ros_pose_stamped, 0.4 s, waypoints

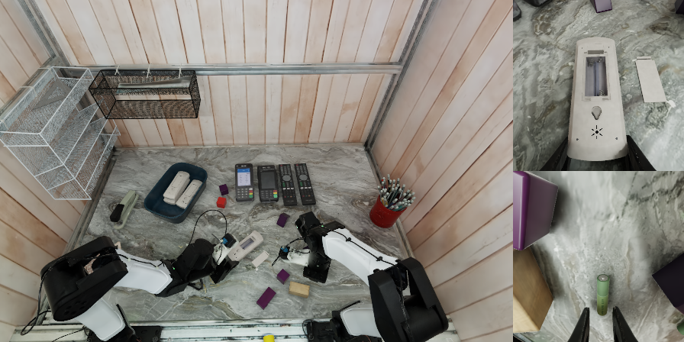R 168 -248 23, -2 -4 -100, 93 -38 0, 22. L 228 17 13, 48 -61 -63, -79 -61 0, 49. Camera -138 -68 891, 64 -1 -77, -2 -100 -1
right_pose: {position: {x: 0.1684, y: -0.2483, z: 0.0227}, orientation: {x: 0.830, y: 0.558, z: -0.018, w: 0.013}}
right_gripper: {position: 0.0222}
left_pose: {position: {x: 0.2282, y: 0.0171, z: 0.0131}, orientation: {x: 0.810, y: -0.398, z: 0.388, w: 0.188}}
left_gripper: {position: 0.0486}

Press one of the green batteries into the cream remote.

right_pose: {position: {x: 0.1703, y: -0.2454, z: 0.0139}, orientation: {x: 0.832, y: 0.554, z: -0.013, w: 0.010}}
right_gripper: {position: 0.0218}
left_gripper: {position: 0.0417}
